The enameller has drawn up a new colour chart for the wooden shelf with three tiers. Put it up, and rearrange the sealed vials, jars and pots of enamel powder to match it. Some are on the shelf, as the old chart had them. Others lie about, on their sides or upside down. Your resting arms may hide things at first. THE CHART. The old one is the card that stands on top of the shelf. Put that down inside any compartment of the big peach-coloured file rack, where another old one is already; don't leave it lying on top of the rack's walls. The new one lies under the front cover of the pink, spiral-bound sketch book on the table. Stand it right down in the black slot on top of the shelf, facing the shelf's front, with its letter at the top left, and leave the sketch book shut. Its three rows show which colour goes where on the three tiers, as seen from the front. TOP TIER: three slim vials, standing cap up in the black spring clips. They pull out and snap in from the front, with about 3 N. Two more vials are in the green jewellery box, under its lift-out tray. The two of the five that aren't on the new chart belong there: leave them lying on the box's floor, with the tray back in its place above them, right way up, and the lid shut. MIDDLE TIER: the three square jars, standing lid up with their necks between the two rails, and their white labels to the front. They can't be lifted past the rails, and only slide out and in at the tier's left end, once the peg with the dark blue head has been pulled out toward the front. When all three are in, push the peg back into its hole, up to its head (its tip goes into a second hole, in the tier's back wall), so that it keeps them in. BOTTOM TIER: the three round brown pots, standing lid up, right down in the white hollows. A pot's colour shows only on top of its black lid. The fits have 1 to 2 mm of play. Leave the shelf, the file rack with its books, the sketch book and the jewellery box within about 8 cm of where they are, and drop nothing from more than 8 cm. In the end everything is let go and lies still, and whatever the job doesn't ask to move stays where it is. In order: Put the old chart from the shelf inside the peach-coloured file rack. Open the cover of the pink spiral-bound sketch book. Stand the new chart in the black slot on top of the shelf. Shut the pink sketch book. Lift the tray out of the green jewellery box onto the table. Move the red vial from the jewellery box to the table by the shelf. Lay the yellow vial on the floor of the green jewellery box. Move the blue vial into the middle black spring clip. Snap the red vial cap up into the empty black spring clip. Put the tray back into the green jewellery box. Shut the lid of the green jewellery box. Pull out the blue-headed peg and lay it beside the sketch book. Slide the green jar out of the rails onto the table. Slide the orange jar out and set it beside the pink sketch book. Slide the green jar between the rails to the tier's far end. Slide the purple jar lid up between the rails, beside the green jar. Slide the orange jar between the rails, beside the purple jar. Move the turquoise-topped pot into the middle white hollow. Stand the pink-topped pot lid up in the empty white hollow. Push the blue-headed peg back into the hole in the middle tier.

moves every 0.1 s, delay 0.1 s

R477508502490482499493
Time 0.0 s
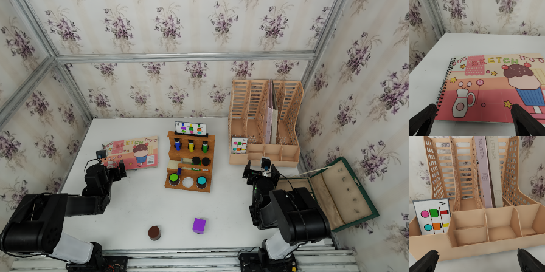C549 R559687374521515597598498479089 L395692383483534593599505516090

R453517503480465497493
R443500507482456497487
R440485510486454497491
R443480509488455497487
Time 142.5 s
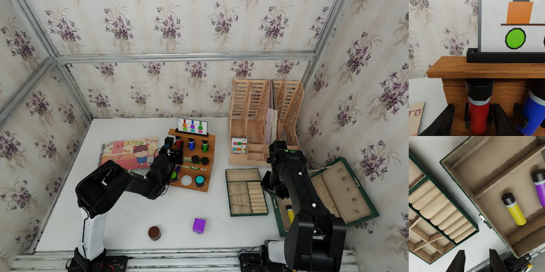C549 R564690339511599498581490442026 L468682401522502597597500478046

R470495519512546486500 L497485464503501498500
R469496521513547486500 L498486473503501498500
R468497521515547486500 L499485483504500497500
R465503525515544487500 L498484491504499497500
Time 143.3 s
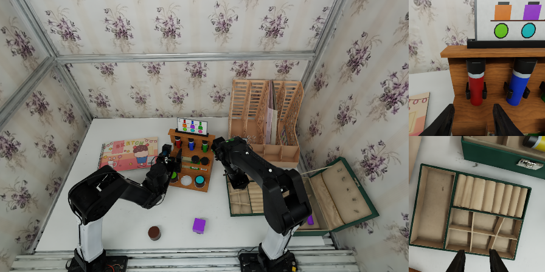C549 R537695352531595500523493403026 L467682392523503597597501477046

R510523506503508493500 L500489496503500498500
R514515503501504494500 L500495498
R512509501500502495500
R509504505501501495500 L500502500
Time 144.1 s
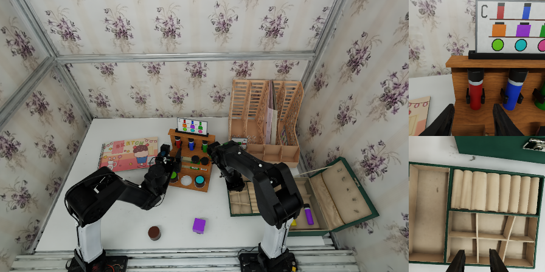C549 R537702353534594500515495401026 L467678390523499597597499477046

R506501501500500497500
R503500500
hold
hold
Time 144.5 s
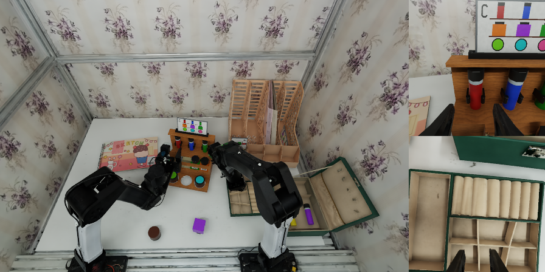C549 R538702353537593500514495401026 L467678390523499597597499477046

hold
hold
R500511503503499501500
R501522508507498502500
R505528506506499502500
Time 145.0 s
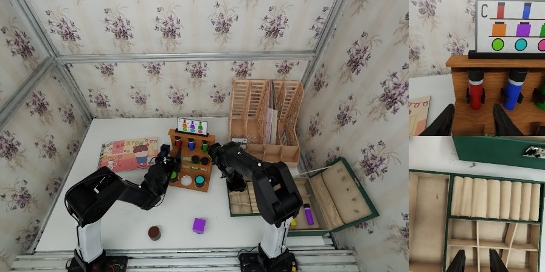C549 R539705352538592501514495401026 L467678390523499597597499477046

R508526507505499502500
R508518507503500502500
R508514504501500501500
R503508503
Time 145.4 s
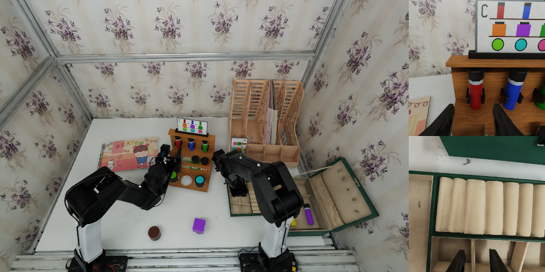C549 R542712352538593502513496401026 L467678390523499597597499477046

R501505502
R499502503
R499502503
R499501502
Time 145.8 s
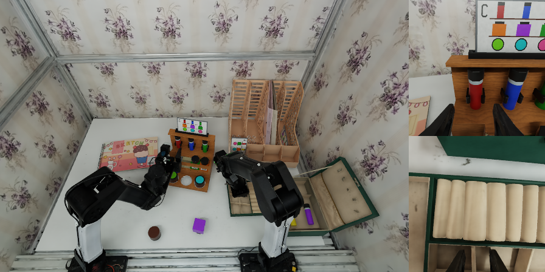C549 R543713352537593502513497401026 L467678390523499597597499477046

R500501502
hold
hold
R500500501500499500474
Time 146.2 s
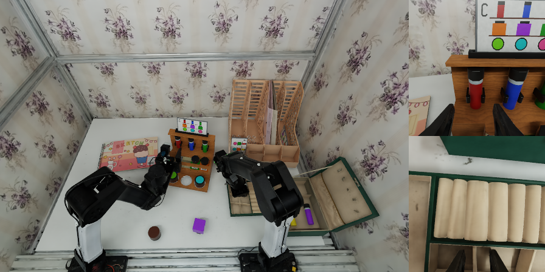C549 R543714352537593502514497401026 L467678390523499597597499477046

R500500500500500500474
R500500500500500500491
hold
hold
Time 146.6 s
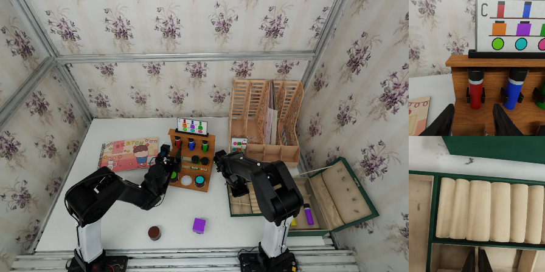C549 R543714353537593502514497401002 L467678390523499597597499477046

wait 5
R503492493497500498498
R506484486493500497498
R507469481492501496498
R506456479491502496498
R493440488496500499498
R481429496500497501498
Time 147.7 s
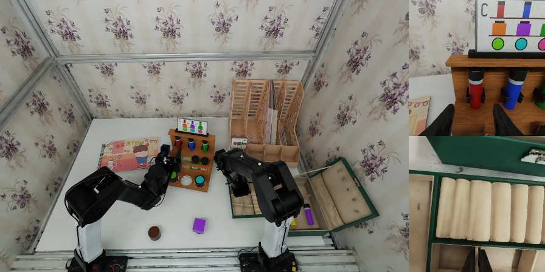C549 R544706350540591495513489401002 L467678390523499597597499477046

R495434492502495504498
R516446482501494505498
R544465469497495505498
R559478465496495504498
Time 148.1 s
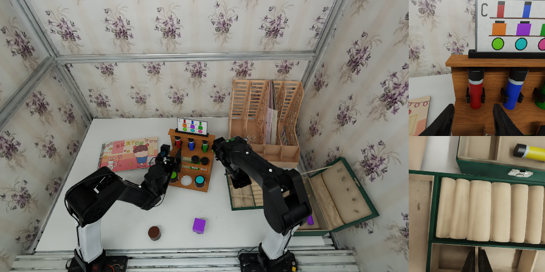C549 R543691350536593503517496402002 L467678390523499597597499477046

R563489462494494503498
R561492464494492504498
R559492470497493504498
R558491475501495504498
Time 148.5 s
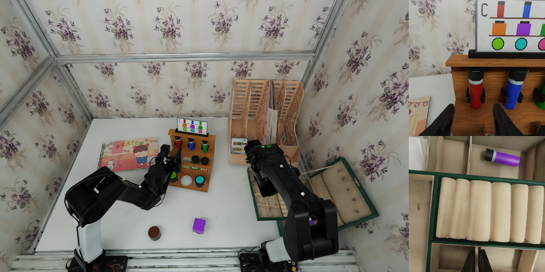C549 R569687336533594496514490401002 L467678390523499597597499477046

R549496487503496503498
R542500498504496502498
R532506509504495501498
R526510515505496501498
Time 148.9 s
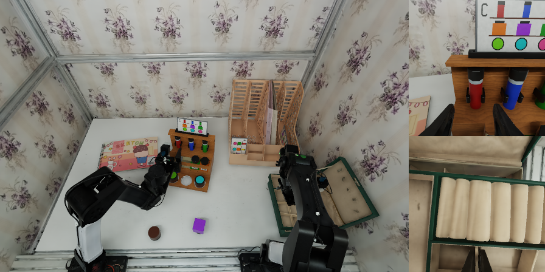C549 R584687330531595493510490401002 L467678390523499597597499477046

R519511513503497501498
R515512509502499501498
R508506507503498501498
R503502507504498501498
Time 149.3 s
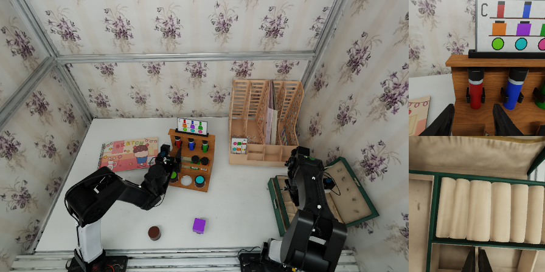C549 R591691330530595491510488401002 L467678390523499597597499477046

R500498508504498500498
R499498508504498500498
R499498508504499500498
R500498507504499500498
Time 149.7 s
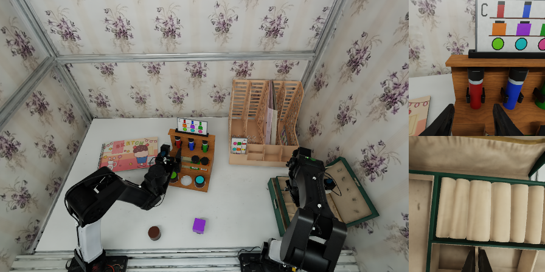C549 R591692330530595492510488401002 L467678390523499597597499477046

R500498506504499500498
R500498505503499500498
R499498503
R499498501
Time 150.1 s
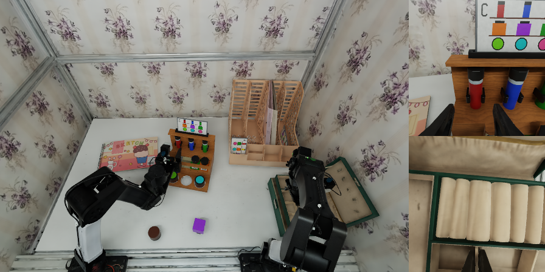C549 R591692332530595494511490401002 L467678390523499597597499477046

R500498500
R500498500
hold
hold
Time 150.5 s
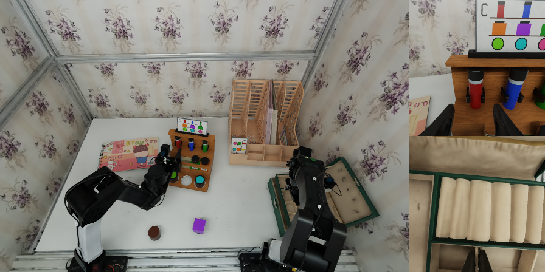C549 R591691332530595495511491401002 L467678390523499597597499477046

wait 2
R501503502
R502506503501500500498
R502510503
R501513502
R501514502499500500498
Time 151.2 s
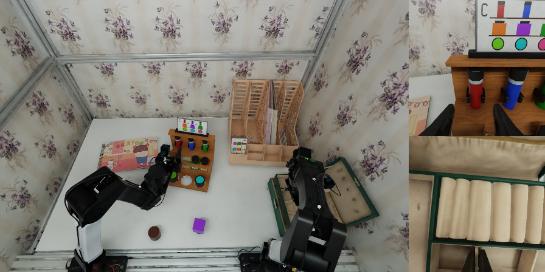C549 R591693333531595496512492401002 L467678390523499597597499477046

R501513502
R501514501498500500498
R501516498496500501498
R501513498496500501498
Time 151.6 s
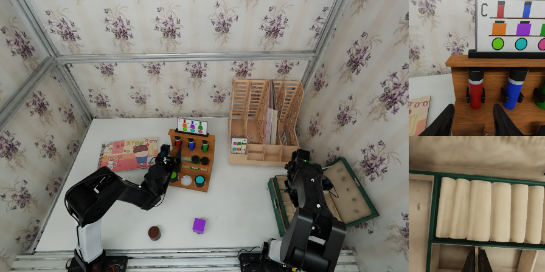C549 R591696333531595496512492401002 L467678390523499597597499477046

R501509499
R500505503
R499504506
R499502508
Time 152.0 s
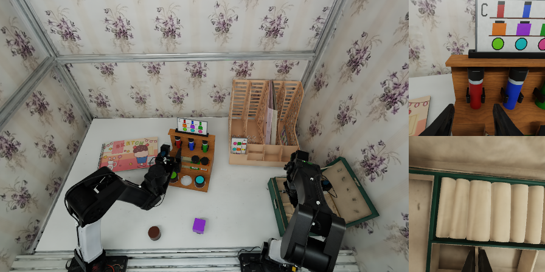C549 R591698332530595494512490401002 L467678390523499597597499477046

R499500510
R500499513
R500499515499500500498
R500499513
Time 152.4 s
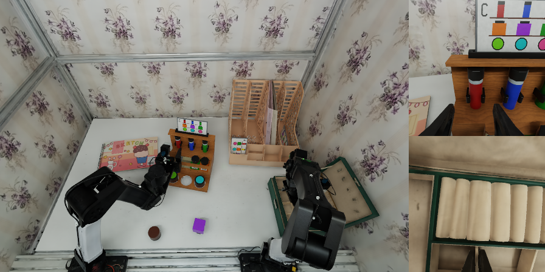C549 R591698334530595493513489401002 L467678390523499597597499477046

R500499510500499500498
R504499510502499499498
R508500511503500499498
R510501511504500499498
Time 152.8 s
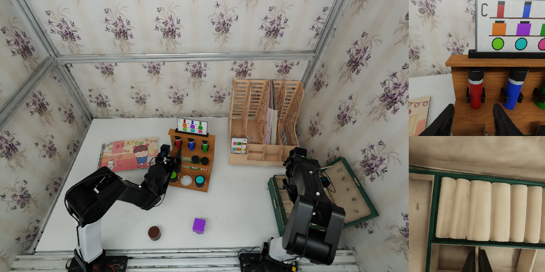C549 R591698335529595492513488402002 L467678390523499597597499477046

R512502511504500500498
R513502510503501500498
R512502509503502500498
R511501510503501499498
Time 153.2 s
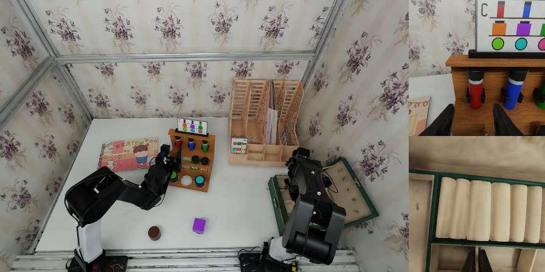C549 R593699336528596493514488402002 L467678390523499597597499477046

R511499511503501497498
R509501510503501496498
R509503511503500495498
R509505510504500495498
R508508509504501495498
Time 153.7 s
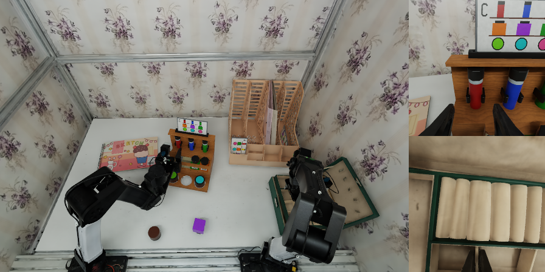C549 R594700336528596493513489401002 L467678390523499597597499477046

R508509507504501495498
R507508507503501494498
R507507505504501494498
R506506503504501494498
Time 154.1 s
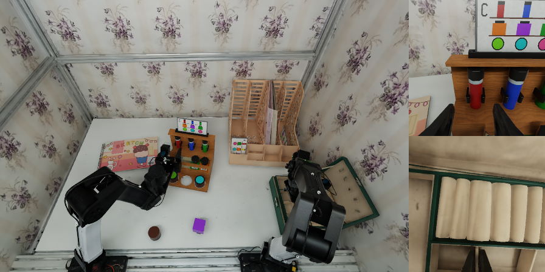C549 R594703336529596495513491401002 L467678390523499597597499477046

R505505502504501493498
R504505501503501493498
R502506498502501494498
R500506495500501496498
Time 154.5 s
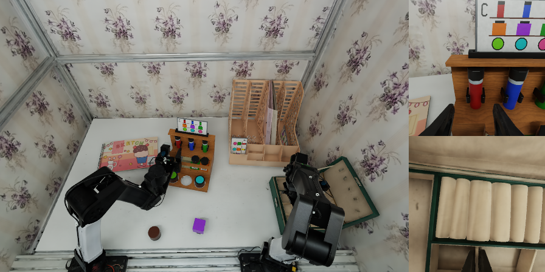C549 R594705336532595498513493401002 L467678390523499597597499477046

R500505495500501497498
R500504496
R500503496
R500503496
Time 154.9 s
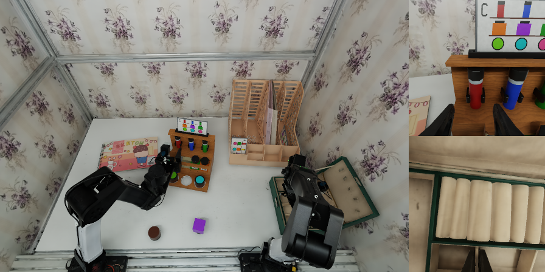C549 R594705336535594499513494401002 L467678390523499597597499477046

R500503496
R500503496
R500503496
R500502496
R499502496
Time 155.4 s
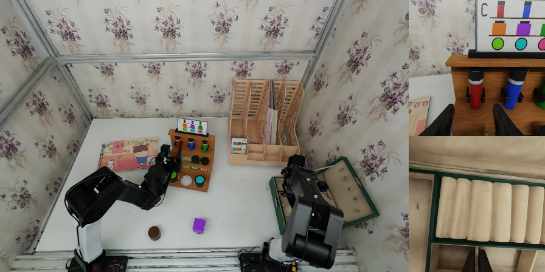C549 R594705336536593499513494401002 L467678390523499597597499477046

R499502496
R499502497
R499501498
R499501498
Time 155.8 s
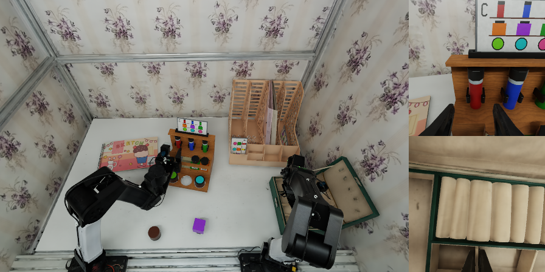C549 R594706336536593499513494401002 L467678390523499597597499477046

R499501498
R499501498
R499501498
R499501498
R499501498
R499501498
R499501498
R499501499
R499501499499500501524
R499501499499500501524
R499500500499500500517
R500499505
R501499505
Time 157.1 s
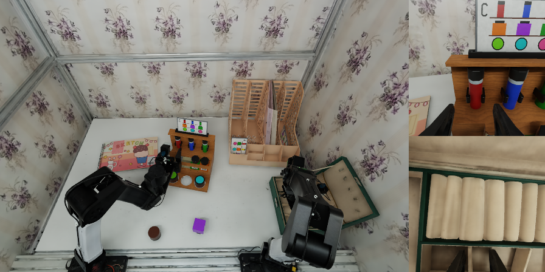C549 R593706334536593497511492401025 L467678390523499597597499477046

R501498505
R500499501500499501500
R499499498499500501500
R495492492496500501500
R490485486493500501500
R492468492492494497500
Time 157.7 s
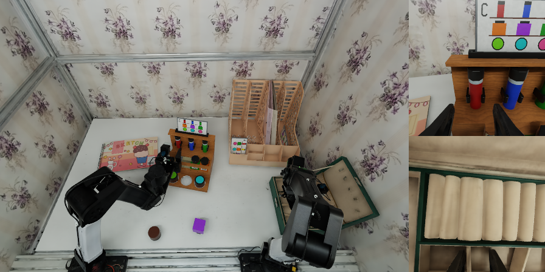C549 R593706333535594494511489401025 L467678390523499597597499477046

R496454501493487492500
R510448510490478485500
R523450515486470479500
R530456518483466475500
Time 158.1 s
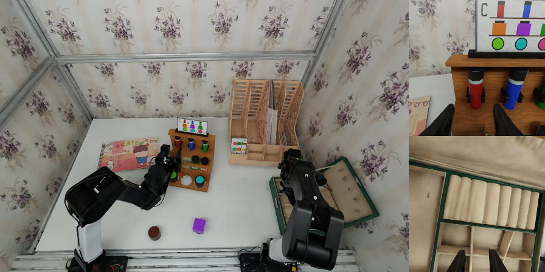C549 R592696335540591493523482404025 L467678390523499597597499477046

R531459520481464474500
R531459523481464473500
R532457526482464473500
R532455529483464473500
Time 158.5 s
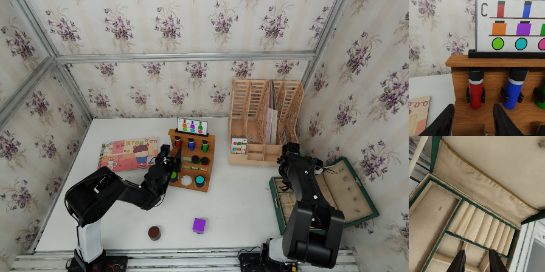C549 R599686340561579493550455426025 L467678390523499597597499477046

R531452530484464473500
R530449528486465472500
R529449525486466472500
R527453523486467473500
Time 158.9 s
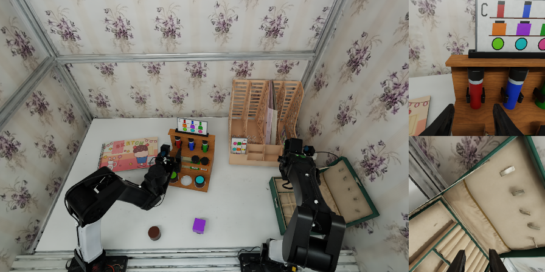C549 R606677347576565507561433458025 L467678390523499597597499477046

R525454524487467474500
R523454524488467474500
R521453524489467474500
R522455522493471477505
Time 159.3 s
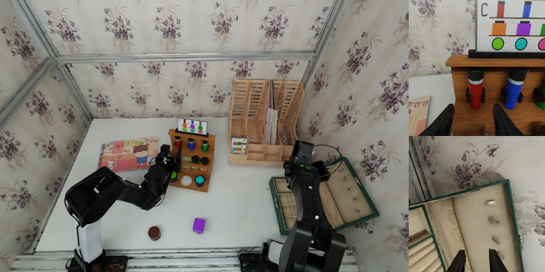C549 R613670350583552520555417491025 L467678390523499597597499477046

R524458520497476479505
R526473516500486486500
R526486512502493491500
R517490511504496494500
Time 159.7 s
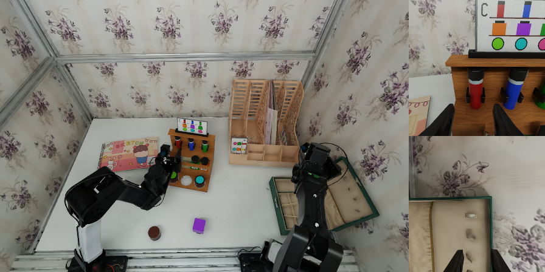C549 R621667352584545529546411506029 L467678390523499597597499477046

R509489510505497496500
R503484509507497495500
R502482509508498495500
R502482508508498496500
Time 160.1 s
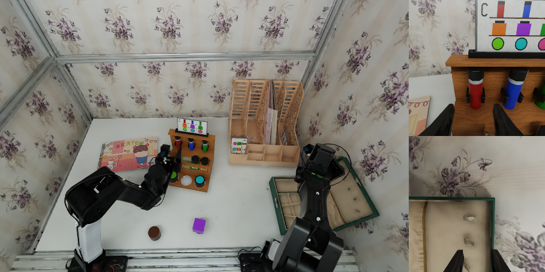C549 R623668352584546528546411509029 L467678390523499597597499477046

R502484507508499496500
R501485506507499496500
R501487504506499497500
R500491502504499498500
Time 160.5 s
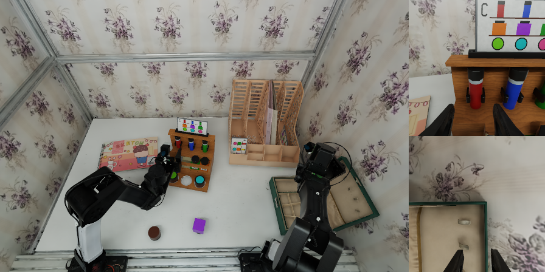C549 R623666353585543531543410506029 L467678390523499597597499477046

R500495501
R500498500
hold
hold
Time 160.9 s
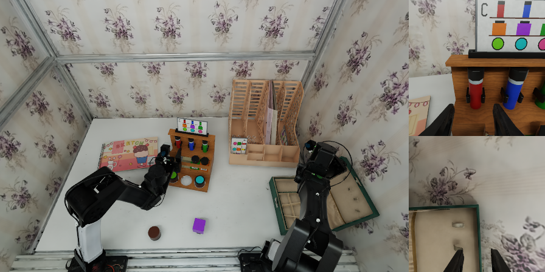C549 R623664354585540533542409503029 L467678390523499597597499477046

R500501499
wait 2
R509501500501499499500
R519501501502498497500
R524505500501499497500
R525509501500500498500
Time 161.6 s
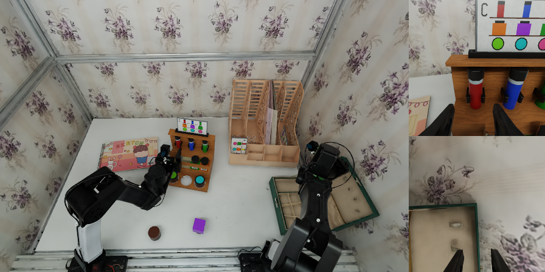C549 R626664353586539533541409502029 L467678390523499597597499477046

R520512504499500500500
R516513505498500501500
R510509505
R506504505
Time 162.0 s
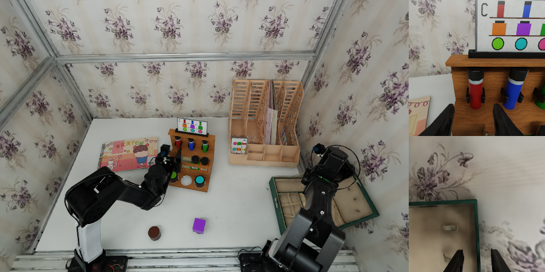C549 R632668352586540532541409503029 L467678390523499597597499477046

R504500505
R504498504
R503499503501500499470
R502497502501500499470
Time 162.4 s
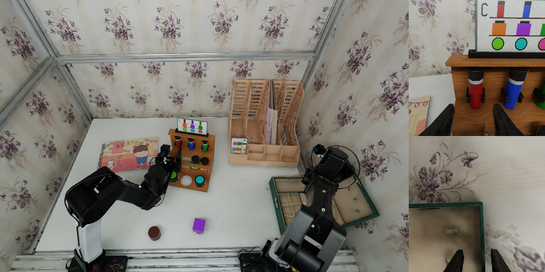C549 R633669353586540532541409504021 L467678390523499597597499477046

R501498501501500500487
R499504500
R499504501
R498503501
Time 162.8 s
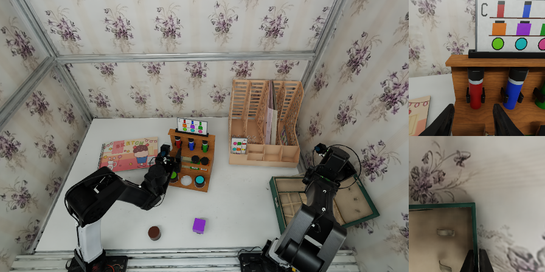C549 R634667353587538532539408503004 L467678390523499597597499477046

R499503500
R499503500
R499503500
R499503500
R499503500
R499503500
R499503500
R499503500
R499503500
R499503500
R500503500
R499503500
R499503500
R496491498501503492496
R491479496502505484496
R484472495503505478496
R480467494504505474496
R475467494504505473496
